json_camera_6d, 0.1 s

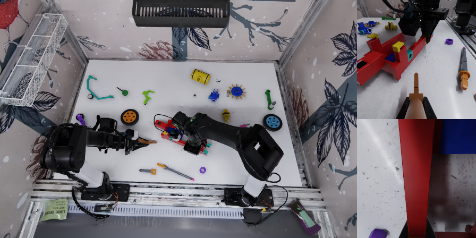R 72 134 915, 4 47 88, 41 -82 41, 12. L -149 108 908, 97 6 24, 6 89 -45, 15. Camera 908, -1 -45 -89
{"right": {"position": [0.072, 0.134, 0.915], "rotation": [-0.912, -0.342, 0.225, 0.407, -0.816, 0.411], "gripper": 0.012}, "left": {"position": [-0.149, 0.108, 0.908], "rotation": [0.240, -0.453, -0.859, 0.056, 0.889, -0.454], "gripper": 0.015}}

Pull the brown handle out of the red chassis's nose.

{"right": {"position": [0.063, 0.134, 0.918], "rotation": [-0.913, -0.358, 0.194, 0.407, -0.814, 0.414], "gripper": 0.000}, "left": {"position": [-0.149, 0.108, 0.908], "rotation": [0.240, -0.452, -0.859, 0.056, 0.890, -0.453], "gripper": 0.000}}
